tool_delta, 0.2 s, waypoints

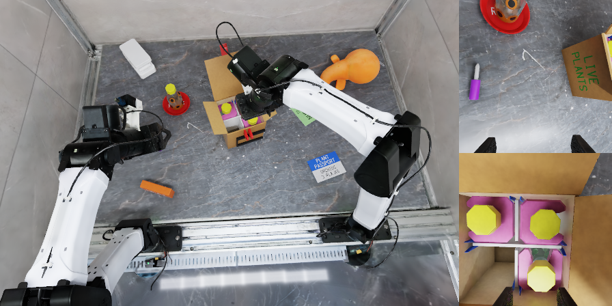R 52 646 365, -13 95 27, 94 3 35, 38. L -206 632 273, 35 79 50, 90 -43 5, 58. Camera 804, -1 94 34, 100 2 0

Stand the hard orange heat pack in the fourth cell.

R494505499497496500498 L444450497531490453501
